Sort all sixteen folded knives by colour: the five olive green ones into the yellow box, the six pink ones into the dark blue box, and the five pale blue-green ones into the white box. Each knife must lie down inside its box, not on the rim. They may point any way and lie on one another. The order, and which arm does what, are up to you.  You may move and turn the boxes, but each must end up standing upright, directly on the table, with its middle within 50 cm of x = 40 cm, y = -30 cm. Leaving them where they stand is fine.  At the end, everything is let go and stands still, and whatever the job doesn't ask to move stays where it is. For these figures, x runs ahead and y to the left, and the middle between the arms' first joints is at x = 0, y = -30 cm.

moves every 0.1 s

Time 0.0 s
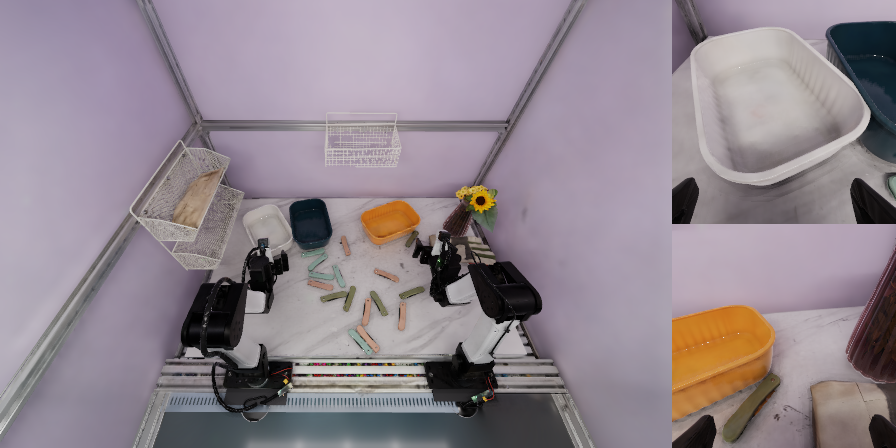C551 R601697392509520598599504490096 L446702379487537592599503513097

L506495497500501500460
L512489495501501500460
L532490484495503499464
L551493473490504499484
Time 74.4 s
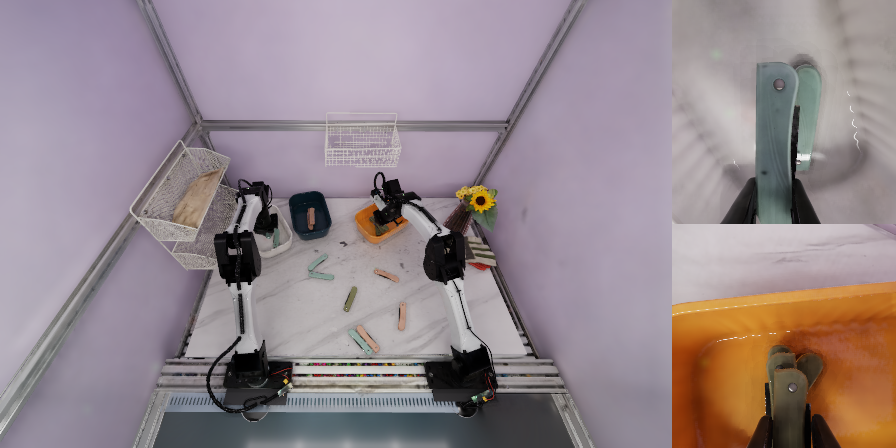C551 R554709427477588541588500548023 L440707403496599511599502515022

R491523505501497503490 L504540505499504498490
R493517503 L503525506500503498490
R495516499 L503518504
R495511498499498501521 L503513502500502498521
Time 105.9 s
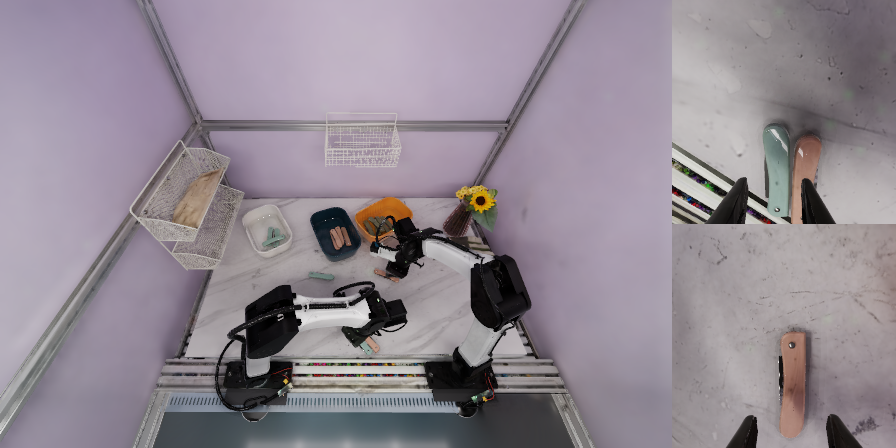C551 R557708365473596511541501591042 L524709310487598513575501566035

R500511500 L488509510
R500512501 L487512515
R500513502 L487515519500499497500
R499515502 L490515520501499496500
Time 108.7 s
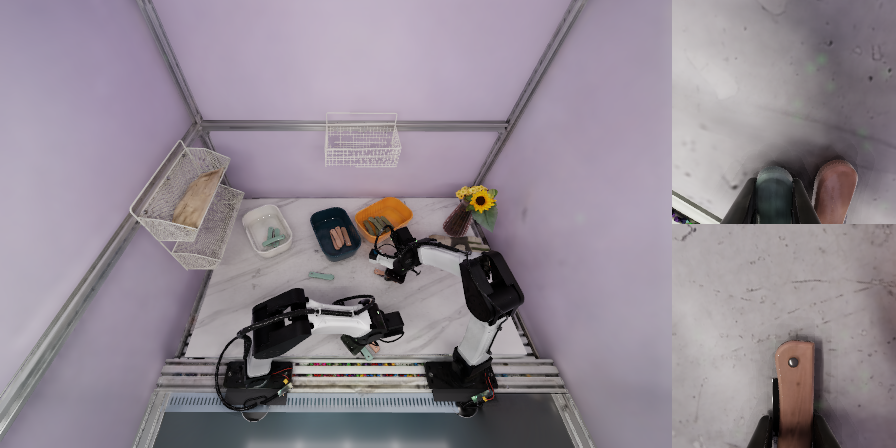C551 R557719365472595512542501591022 L524719307486598515574500567022

R501455503 L501456514
R502464500 L497463507
R502473497 L494473502
R502482497 L492484500
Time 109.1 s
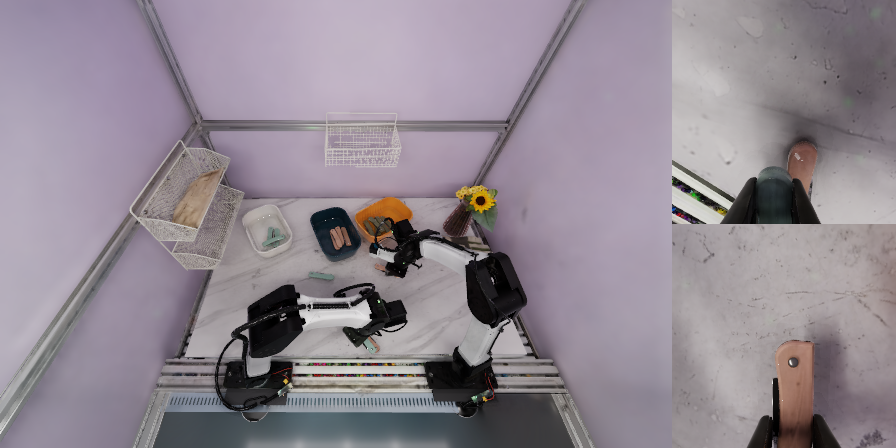C551 R557712366473596510542502591022 L525711311488598514574499568022

R501486499 L493489500
R500486502 L496489501
R499485503 L498489502
R499486504 L499490502
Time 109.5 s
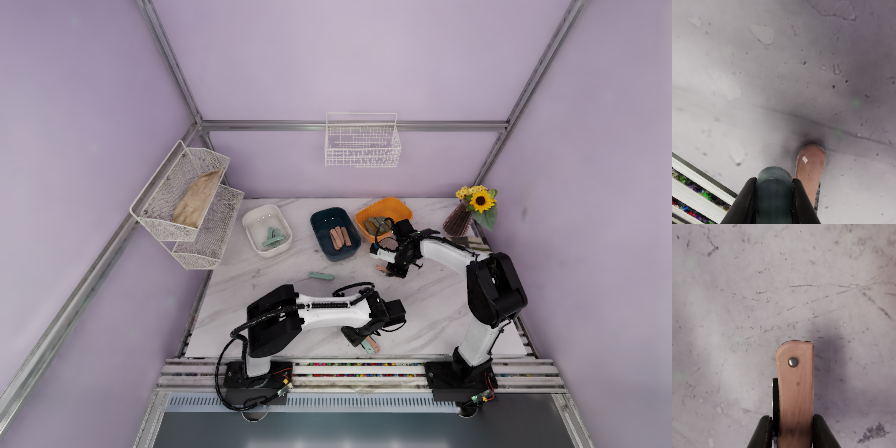C551 R558710365474596510542502591022 L524710311486598513574501567022

R499488503 L500492502
R499494502 L501496501
hold
R500502500
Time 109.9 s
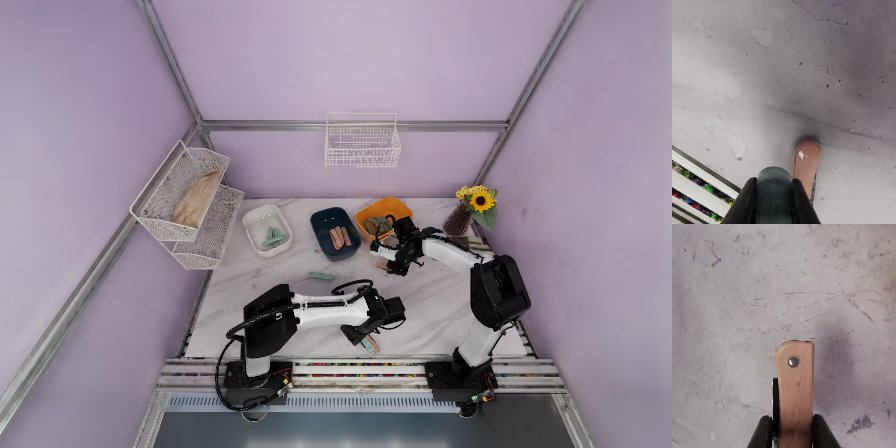C551 R557707366474596512543500590022 L524708311488598513574500567022

R499502500
R499502500
R499502500
hold
R500502500
hold
R500502500
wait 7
R500495501500501501490 L497492505500501499490
R500488501501501501490 L494482509501501498490
R493478506501503501490 L479467525502503498490
R488468510501506501490 L465453538502505499490
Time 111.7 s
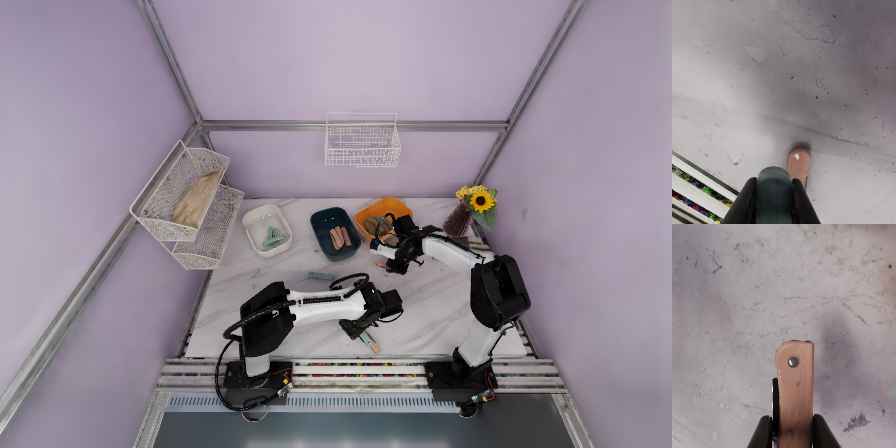C551 R556704368473595514544500590022 L522704316489599513574499568022

R473462521502512503490 L451456551503507501490
R464465527502518504490 L445467556504510503490
R457481532501523504490 L441485555503513506490
R456494534501526505490 L442495554503515507490
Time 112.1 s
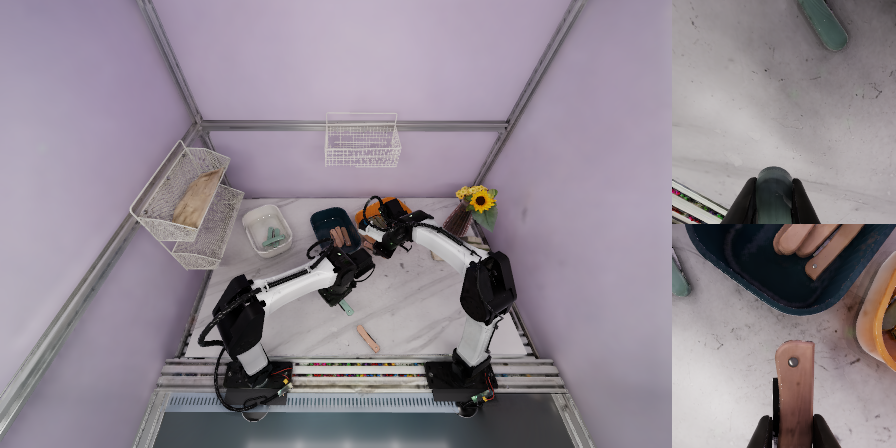C551 R542692378470592524556497583022 L506694336491598516574496567022

R456502537502528505490 L442503554502516507490
R455503542504529506490 L446506556502516507490
R453499547506530507490 L449504559503516505490
R452497550508531507490 L451503560504516505490
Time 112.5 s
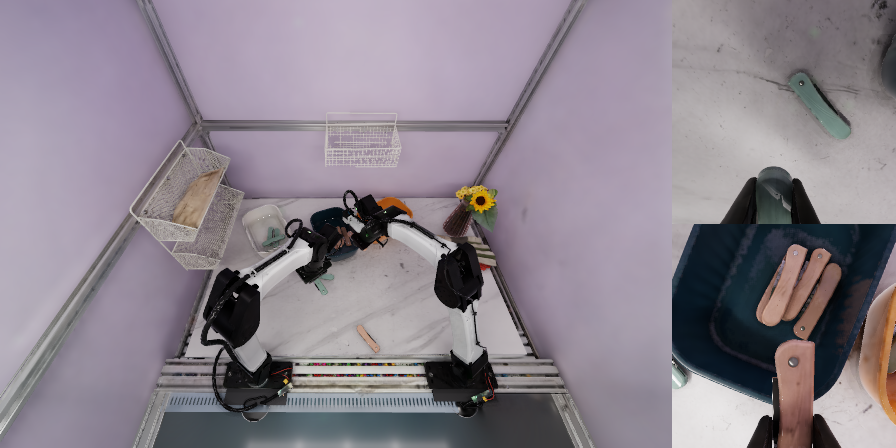C551 R526694390473590533575498567022 L486695353488598516578500562022

R454503549508530507490 L453502563504516504490
R457511546508530507490 L455499566505516503490
R469524535505525505490 L456498567506516503490
R480534527503521503490 L456499567505516502490
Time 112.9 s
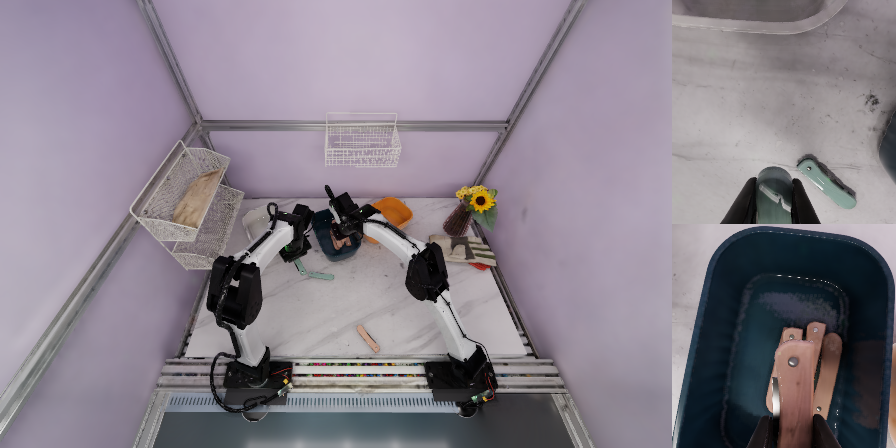C551 R511699403476586546588500547022 L469696373486597518583502556022

R494538517501515500490 L457499566505516502490
R500537513502510499490 L457500566504515501490
R502525510503506500490 L457500565504515501490
R502519508503504500490 L457500564504514501490
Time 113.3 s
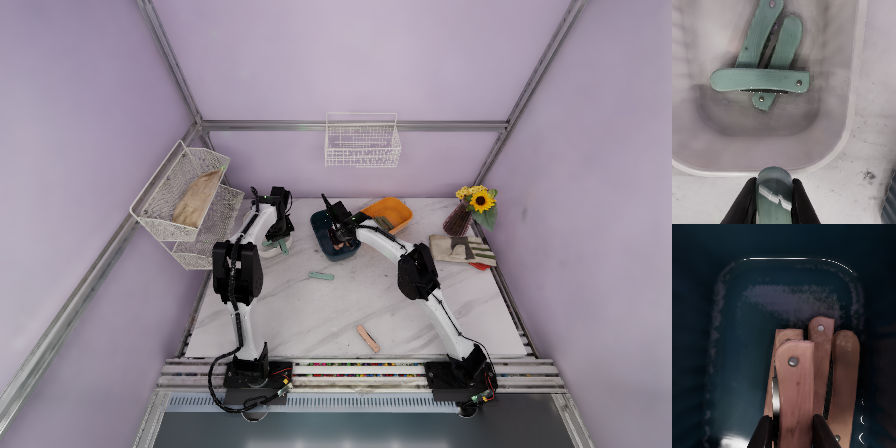C551 R510710405481587546592500539022 L452696394487596523587500548022

R501511507503503500490 L458501559503514502490
R501506507503502500490 L459501555502513502490
R501501506503502500521 L471503540500511501490
R502497505503502500521 L482504526499509501490
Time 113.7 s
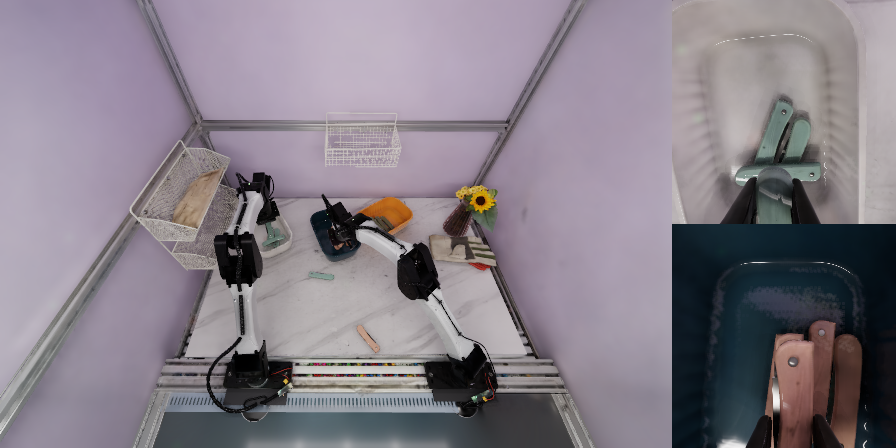C551 R509710405480586547592500538024 L438696412487595529591500542022

R502478502505501501518 L496508509499508500490
R503458499507501503500 L502509502501506500490
R508446481505499502500 L506530500499504499490
R512435465504497502500 L505546502499503499490
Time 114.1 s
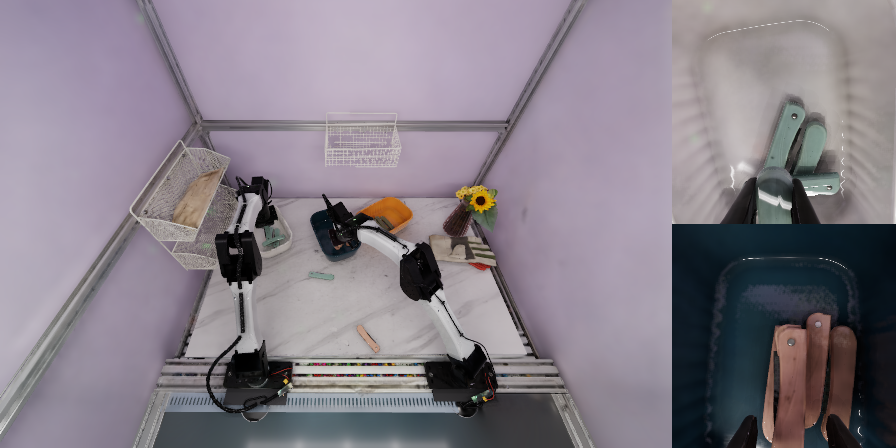C551 R511706402480586547592500539042 L436704411488597523592502538022

R515436449503496501500 L505534508502502500490
R517447440501495500500 L504524511504502500490
R519469435499494498500 L504512513505502500490
R521488435497494497500 L503509510504502500490
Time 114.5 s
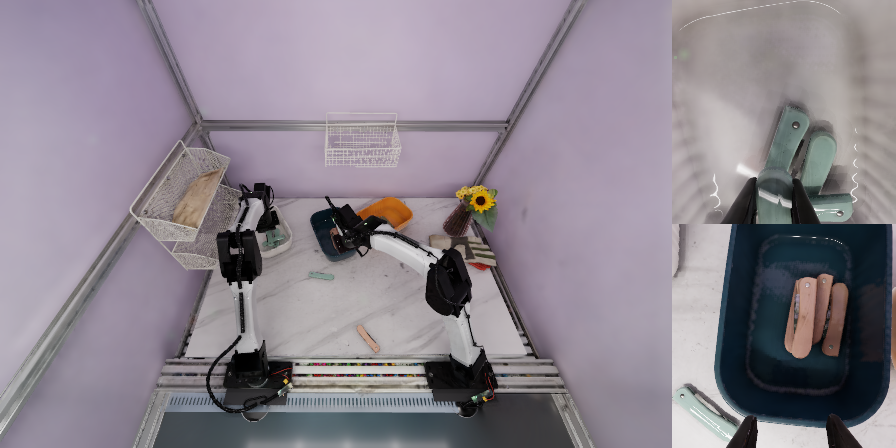C551 R515692382478587544589500545042 L436710412489597523592502538022

R522498435497495497500 L504504508503502500521
R520497437497495498500 L504500506503502500521
R517492438498495500500 L505485506506502500519
R516489439499495501500 L505470507508501500500
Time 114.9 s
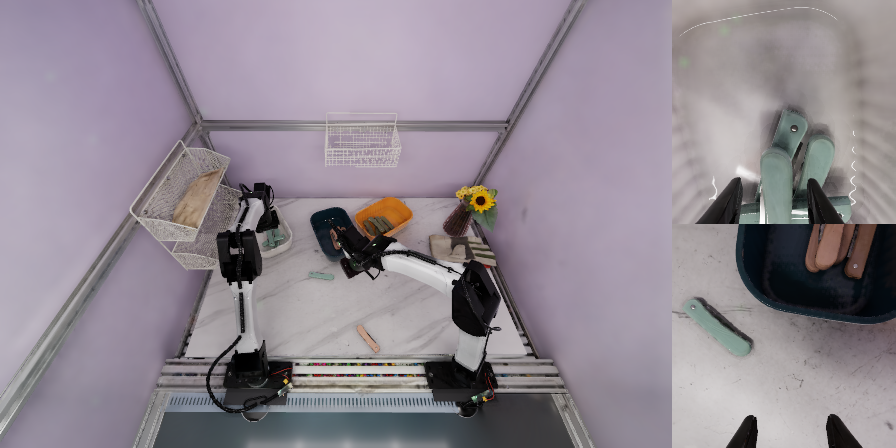C551 R522695360480591536586499552042 L436710412488596524593502538041

R518491438499495500500 L517460497508496499500
R520496437498495499500 L527451486507490498500
R521504436497495498500 L545448470506480497500
R524513436496496497500 L559453456503474496500
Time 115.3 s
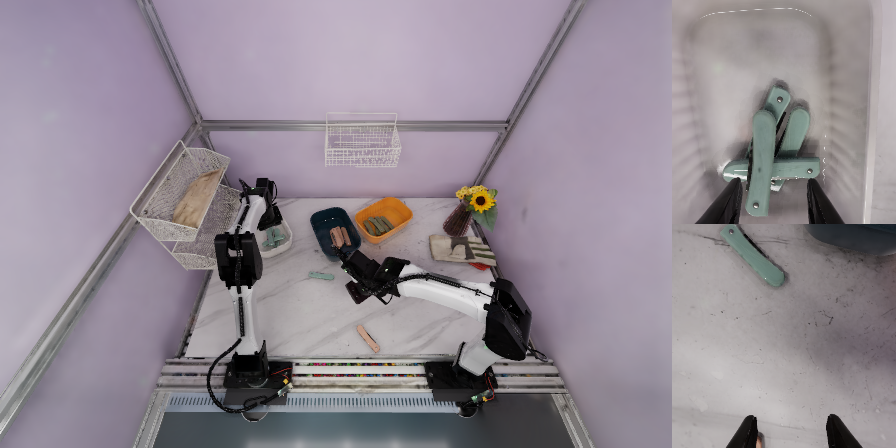C551 R526695338477592531581500559042 L444698407488596527588498547041

R525522436496496497500 L566473447501468495500
R525528437496497497500 L563489444499464495500
R522527443497498497500 L558506443499461495500
R518524450498499498500 L555515445499459495500
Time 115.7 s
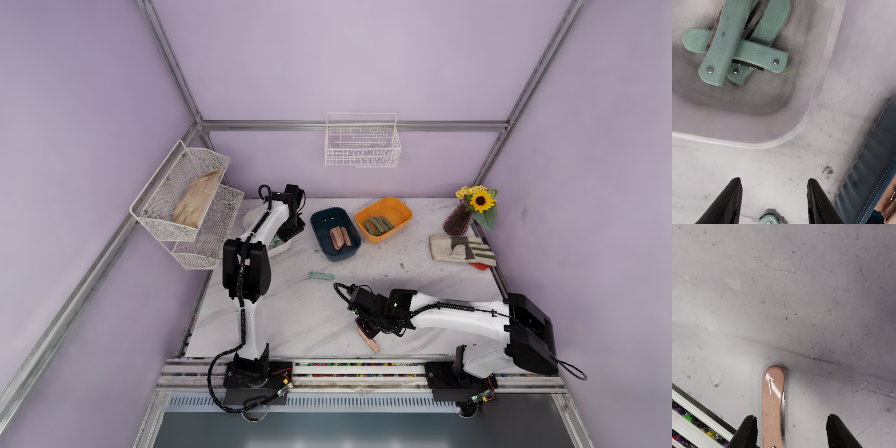C551 R533705315481596522576500565042 L466696390486597519571496570041

R511515469500501500500 L555520445500458495500
R509510483501502500500 L556520448502458496500
R505503497502503501500 L554519451503459496500
R504499502503503501500 L552518455503460497500
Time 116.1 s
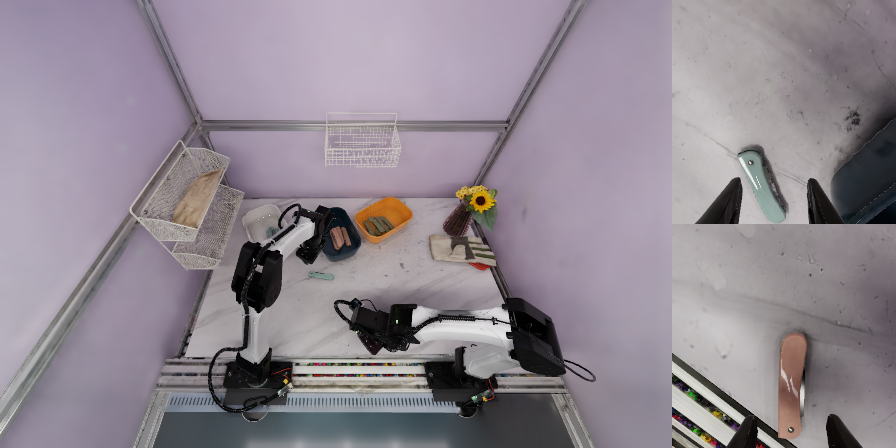C551 R535708308483596520575500566042 L486705372484598509543499590041

R504498503503502501500 L537513468503467498500
R504499503503501501500 L524509478503475499500
R504499503 L510507487502483499500
R505499503 L502507491500489500500
